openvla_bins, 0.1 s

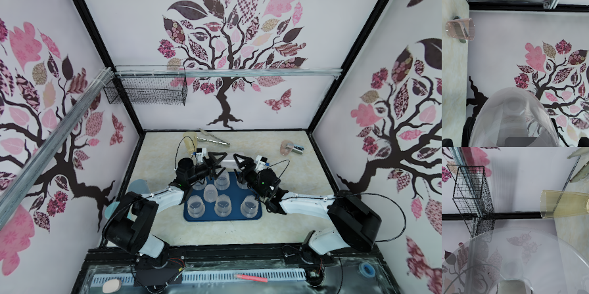R 66 65 797, -60 -60 52, 0 65 76, 73. L 13 63 793, 87 -37 33, 1 -65 -76, 84. Camera 878, 1 -65 -76

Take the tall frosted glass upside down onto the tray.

128 128 128 128 128 128 91 128 128 128 128 127 128 238
